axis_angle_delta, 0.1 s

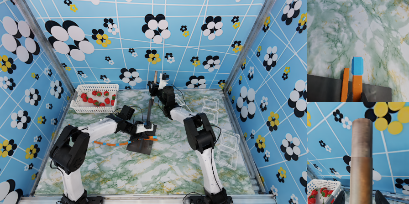R 616 -30 213, 87 50 1, 45 -77 -45, 36. L 315 -1 91, -7 -75 -66, -100 7 2, 11. Camera -91 -39 909, 62 0 -78, 0 -100 -1

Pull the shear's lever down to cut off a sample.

right position: 0.1 -0.3 2.4; rotation: 0.49 -0.87 -0.09 4.2; gripper: 3.7
left position: 0.1 -0.3 0.2; rotation: -0.89 -0.31 -0.34 1.5; gripper: 3.6
